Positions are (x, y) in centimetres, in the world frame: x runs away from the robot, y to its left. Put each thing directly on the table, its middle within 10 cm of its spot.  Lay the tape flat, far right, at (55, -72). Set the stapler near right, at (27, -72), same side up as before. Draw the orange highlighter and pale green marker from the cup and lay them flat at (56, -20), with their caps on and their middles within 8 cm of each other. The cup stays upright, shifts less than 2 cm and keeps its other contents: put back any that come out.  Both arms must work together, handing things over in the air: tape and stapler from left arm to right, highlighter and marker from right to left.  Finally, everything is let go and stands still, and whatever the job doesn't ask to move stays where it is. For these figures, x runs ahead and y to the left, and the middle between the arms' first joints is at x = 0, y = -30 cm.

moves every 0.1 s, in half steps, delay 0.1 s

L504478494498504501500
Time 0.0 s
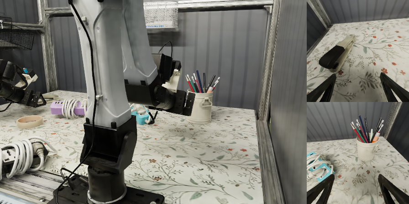C515 R519549427537534586591507458094 L374566491523550583595508469095

L505454487494506502500
L512426473493512505484
L519406463492520506484
L530430444483526512460
L537466423474532515460
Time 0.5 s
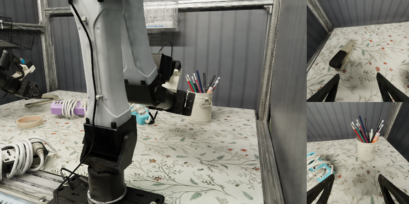C515 R519549427537534586591507458094 L376552487527551582593509464065

L528502434474526515471
L523518427472528516491
L526514424474528515500
L532500432481528511500
L537490430482530510500
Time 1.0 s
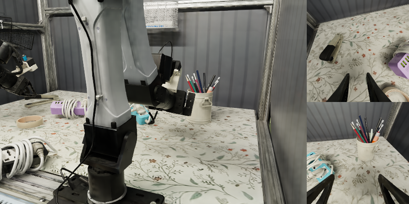C515 R519549427537534586591507458094 L381554472535567566584509447037

L536492426481530511500
L532492432484528509500
L532492428482528510500
L533494425481528511500
L532492432484526509500
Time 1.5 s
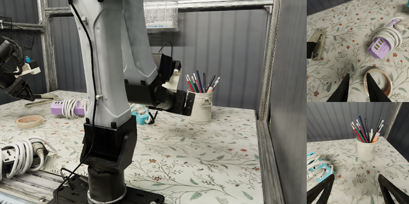C515 R519549427537534586591507458094 L387555458540576551573507432037

L531496430482526510500
L528500427481526512500
L526498439482522510500
L522508449481516512500
L514520461482510514500
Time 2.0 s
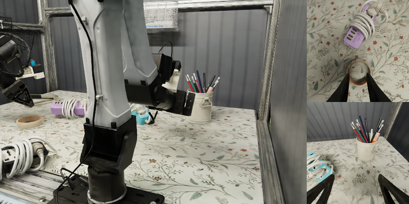C515 R519549427537534586591507458094 L393557445541584535560505420037

L514528466482508514500
L512524471484506513500
L511508485490502507500
L511502491493502505500
L510502493494500502500
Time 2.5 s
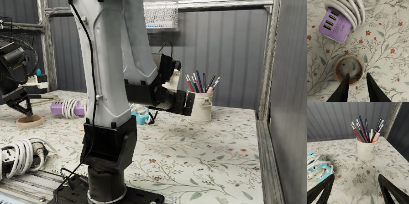C515 R519549427537534586591507458094 L394563440534590526555502417037

L509506492493500505500
L508506494493500505500
L510506493493500505500
L509504496493500505500
L509502496495500504500
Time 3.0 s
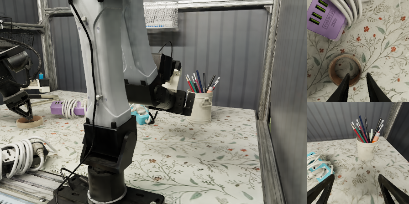C515 R519549427537534586591507458094 L395566438531593521554501416037

L508496499
L506494499
L507492501
L507492501
L505492502
L505492502
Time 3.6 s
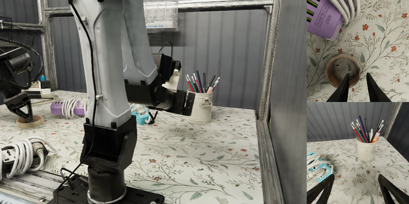C515 R519549427537534586591507458094 L395567438530593520554501416037

L505492502
L502496499
hold
hold
hold
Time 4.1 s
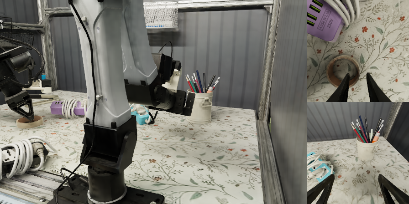C515 R519549427537534586591507458094 L396566438530593520555501416037

hold
hold
R491498504501498506500 L500518500496500506500
R484494509500496511500 L500534500490500513500
R471490514500492520500 L500542500489500515500
R460478524503488527500 L500538500488500514500
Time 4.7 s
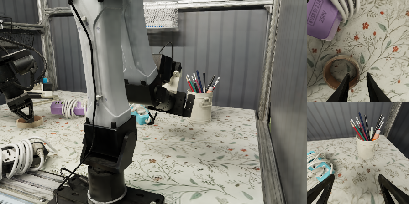C515 R518551427536538585590509458094 L395571437524596516554500416037

R453466533505486533500 L500520500494500507494
R449468533504486535500 L501508502496500502494
R447474529501486539500 L500500500500500500488
R446478527499486539500 L501500502500500500490
R448478527501486539500 L500500500500500500483
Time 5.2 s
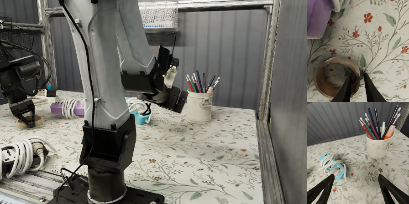C515 R510547432522542588590527465094 L395573437521597514554500416023

R446474527501486539500 L501500502500500500487
R445472528501484539500 L500500500500500500483
R445468528503484538500 L500500500500500500489
R445466528503484538500 L500502500500500500493
R444470526503486538500 L500502500500500500493
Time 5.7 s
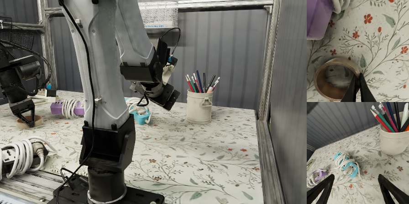C515 R502545437506546589584546471094 L396573438521597514554500416008

R445470528503486538500 L500480500505500491493
R445472528501484539500 L501456502512500482493
R449474528501486537500 L501428502519500472493
R450478526500486535500 L499410498524500466493
R457482521501488528500 L498428496520500472493
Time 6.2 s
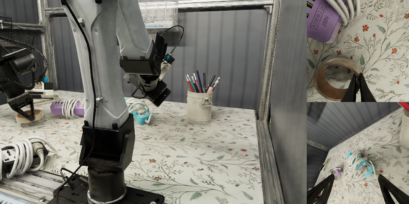C515 R493541441490545589574563477094 L397563439533592522555501416008

R455482522500486530500 L501438497512500471493
R452478525501486532500 L505442502505498472493
R447474529502484534500 L518444506497498467493
R445472530502484536500 L527442512488498462493
R445474530503484538500 L541446519478498459493
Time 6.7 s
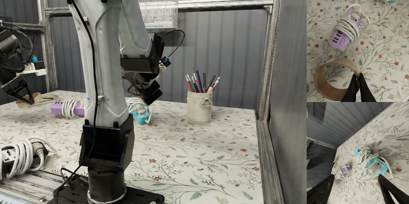C515 R486541445476544587563575480094 L398552440548584527556494417008

R446472532505484537500 L555440527474498455493
R444468533507484536460 L567444530469498452493
R445464534507484536460 L571448528464500452493
R445462534509484535464 L573448528462500451493
R447464534509484535484 L574446529462500451493
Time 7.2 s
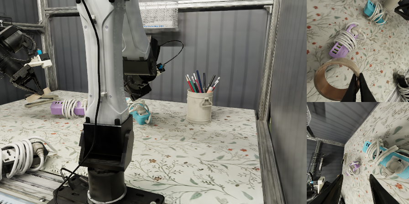C515 R477541449461538584546587482047 L406546446564575513557464426008

R446470532509484535492 L572442530461500449493
R447472534509484537500 L572440530461500449493
R445474534509484537500 L569440529461500449493
R445472534509484537500 L569438529461502449493
R445470534511484535500 L566438533461500449493
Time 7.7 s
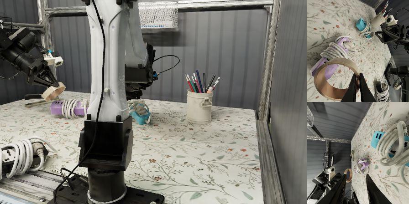C515 R468543454448530580527595483040 L418540453580559498547433442008

R446470536512484534500 L565436535461500449493
R445470539513484529500 L564434533463500449493
R444472541512484528500 L563430536463500449493
R446470541512484519500 L561428537463500449493
R450470541514486512500 L560426539465500448493
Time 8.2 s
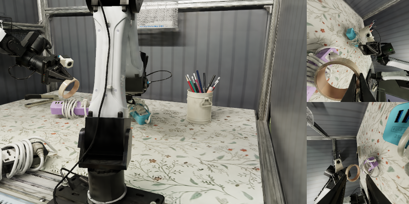C515 R458543460438519576511598485040 L429535460592536488531411467008

R466472528513490505500 L559424540465500450493
R481478517511492504500 L555424537468500451493
R491484508508494503500 L541428526481502460493
R492486508507496501500 L534430518484502463493
R494486507507496501500 L529432516488502466493
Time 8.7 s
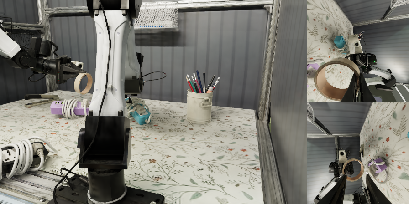C515 R455542463435515574509599488040 L438530467598513488512401491008

R494486507506498499500 L528442514488502468493
R493488505506498499500 L525452509491502473493
R494494502 L518458501495502478493
R496498500 L514458503498502481493
L513462505500500480493
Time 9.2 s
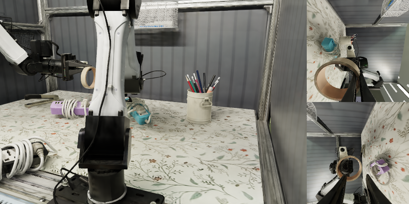C515 R454540464434513574509599491040 L442525470599500487501400502008

L515468509498500481493
L516474506497500482493
L513474505498500486493
L508474503503498488493
L505474502506498489493
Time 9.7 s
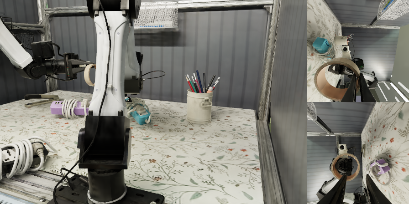C515 R454540464434513574509599491040 L444523472599494487495400508008

L503480501507498491493
L503484501508498492493
L504486498508498492493
L504488498506498493493
L502490499507498495493
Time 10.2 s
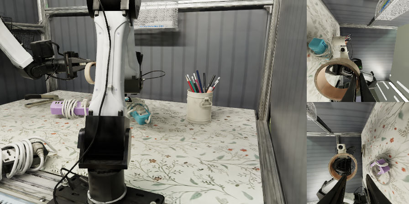C515 R454540464434513574509599491040 L445522472599491487492401507008

L500494500
L501496502
hold
hold
hold
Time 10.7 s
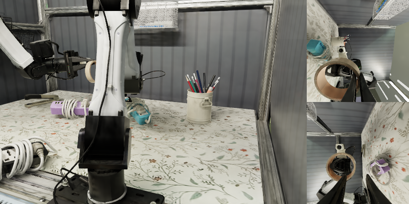C515 R454540464434513574509599491040 L445521472599490488491401505008

hold
R486498513501496502500
R471496528501492502500
R459498537503490501500
R456502539501490502500
R468508527499492503500
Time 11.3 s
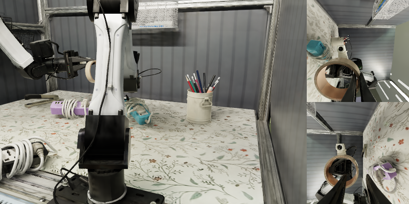C515 R448538469431510571510599496040 L445521472599490488491401504008

R478512520496496502500
R491510510494498502495
R498508505494500502494
R501508502
R501508502
